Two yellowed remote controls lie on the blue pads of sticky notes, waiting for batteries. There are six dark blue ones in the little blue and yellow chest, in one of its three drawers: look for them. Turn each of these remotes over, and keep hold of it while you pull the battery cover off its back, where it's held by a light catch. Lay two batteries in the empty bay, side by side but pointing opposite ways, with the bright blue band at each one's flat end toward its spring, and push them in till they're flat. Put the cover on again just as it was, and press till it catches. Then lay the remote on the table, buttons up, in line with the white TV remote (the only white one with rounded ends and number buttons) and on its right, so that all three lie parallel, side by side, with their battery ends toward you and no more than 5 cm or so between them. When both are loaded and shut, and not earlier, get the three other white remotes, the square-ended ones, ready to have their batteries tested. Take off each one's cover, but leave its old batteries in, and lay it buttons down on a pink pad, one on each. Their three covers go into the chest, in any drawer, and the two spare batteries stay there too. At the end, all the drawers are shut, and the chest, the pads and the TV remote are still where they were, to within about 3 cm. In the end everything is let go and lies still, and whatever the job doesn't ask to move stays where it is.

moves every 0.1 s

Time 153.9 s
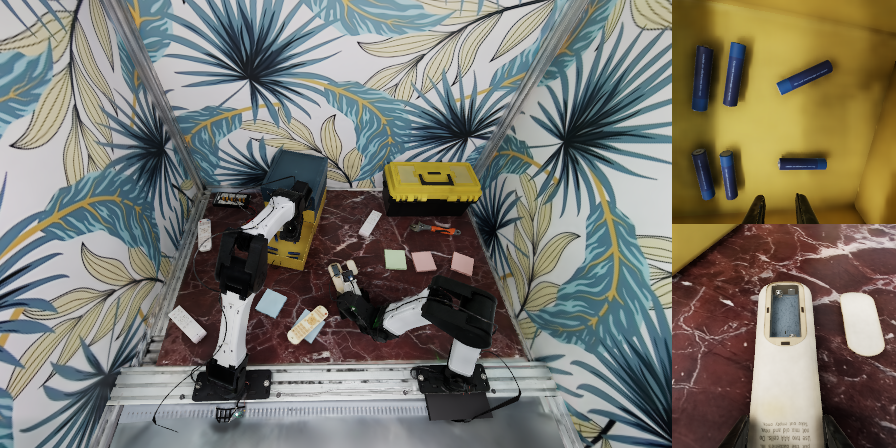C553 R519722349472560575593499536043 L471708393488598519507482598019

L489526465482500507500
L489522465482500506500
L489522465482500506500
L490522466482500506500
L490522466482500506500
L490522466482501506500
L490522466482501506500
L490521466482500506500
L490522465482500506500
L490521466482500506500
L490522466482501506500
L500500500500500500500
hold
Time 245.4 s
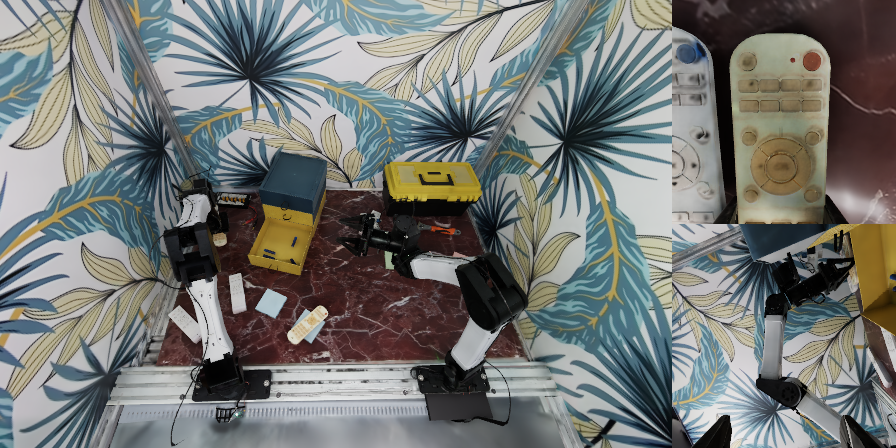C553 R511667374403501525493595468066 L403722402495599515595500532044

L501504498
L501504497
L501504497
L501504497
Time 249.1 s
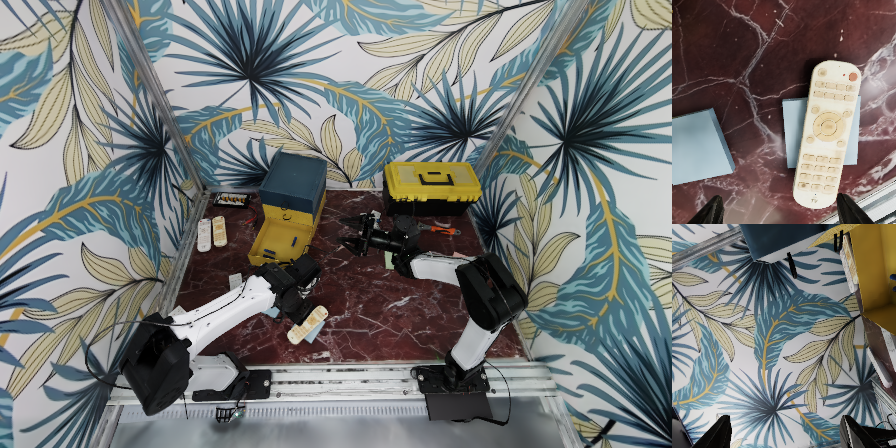C553 R511667374403501525493595468066 L483702323509599513578501437066

L529525477506517493500
L512525487503509496500
L505513500503502496500
L505505503503501496500
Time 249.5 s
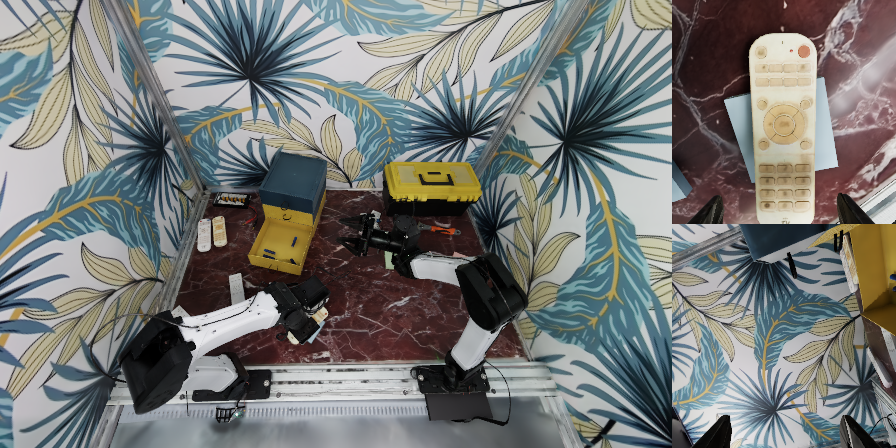C553 R511667374403501525493595468066 L487710316511599512570501429066

L507499505503501496500
L506498505503500496500
L504498504502500497500
L504498504502500497500
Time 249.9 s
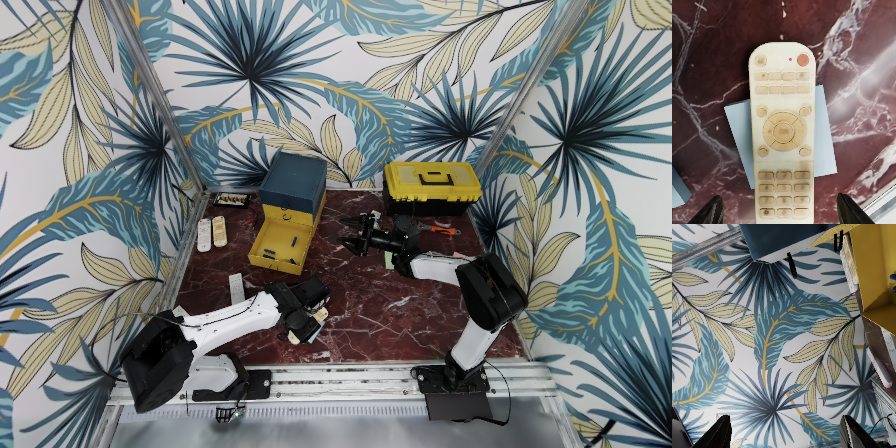C553 R511667374403501525493595468066 L488710317512598513570500429066

L503498503502501497500
L502498502
hold
L500498500
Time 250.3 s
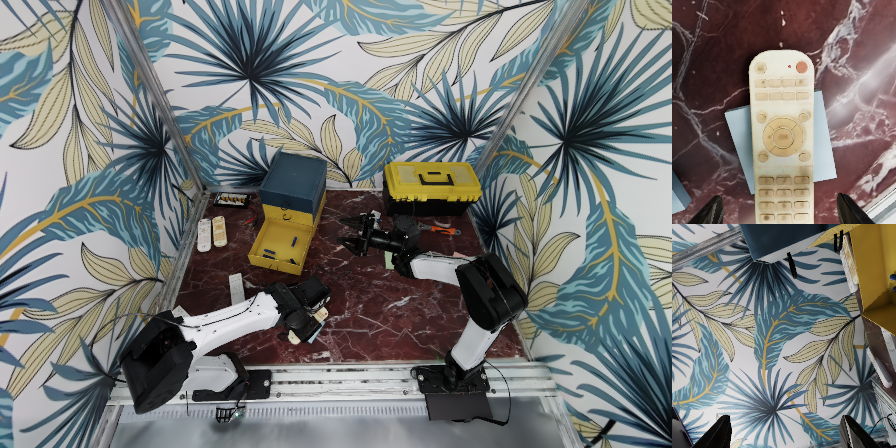C553 R511667374403501525493595468066 L488710318514598514570500429066

L500498500
hold
hold
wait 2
L504508503501499499500
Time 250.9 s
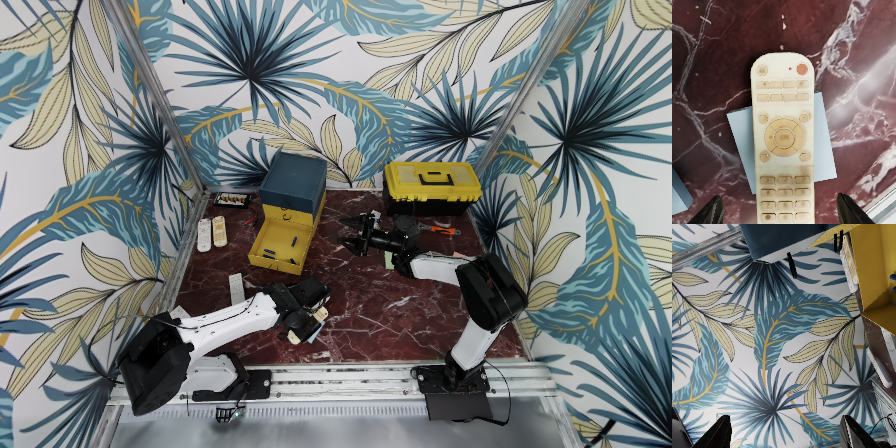C553 R511667374403501525493595468066 L488710318514598515570500428066

L508515506503498497500
L508522505502498497500
L506526503501498499500
L503523501499498501500
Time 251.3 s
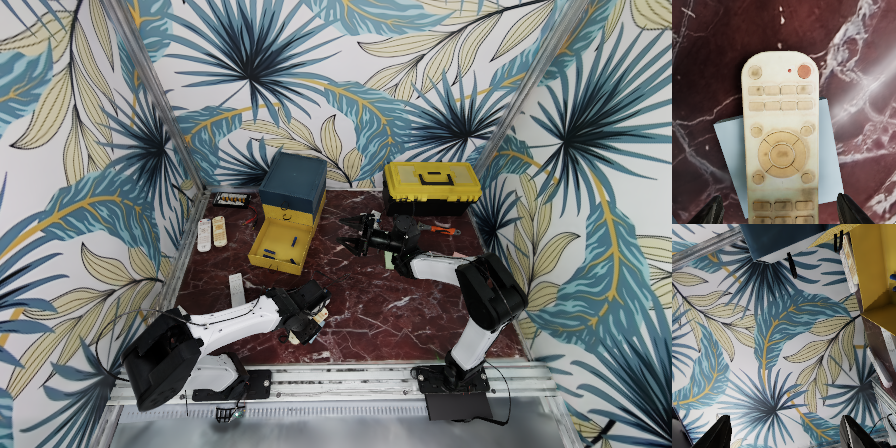C553 R511667374403501525493595468066 L488716318515598515570500429066

L500518499498498502500
L500511499
L501506500
L501504500
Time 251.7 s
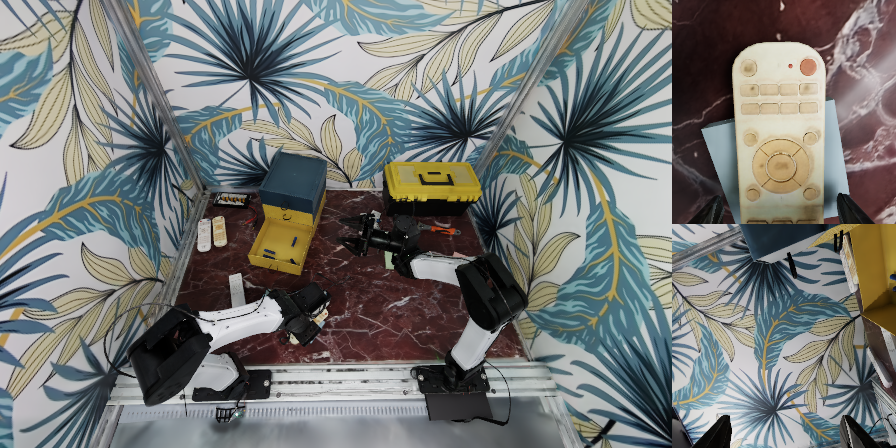C553 R511667374403501525493595468066 L488719318515598514570500429066

L501503500
L500503500
L500504499
L500503499
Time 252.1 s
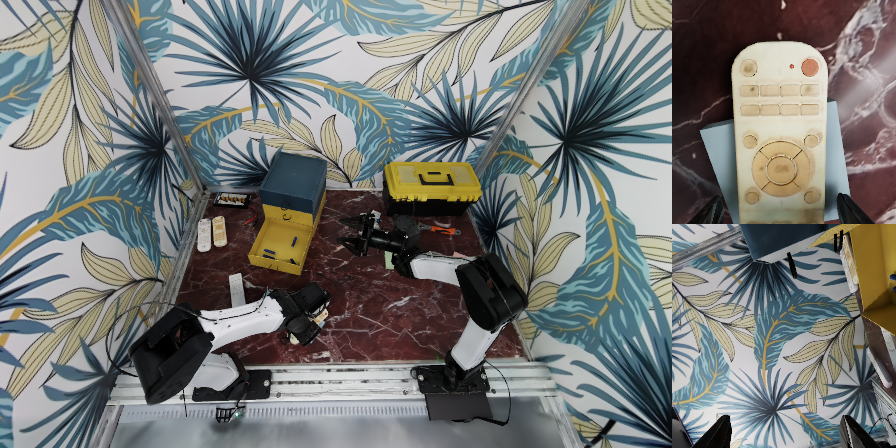C553 R511667374403501525493595468066 L488720318514598514571500429066

hold
hold
hold
L500500500500501500460
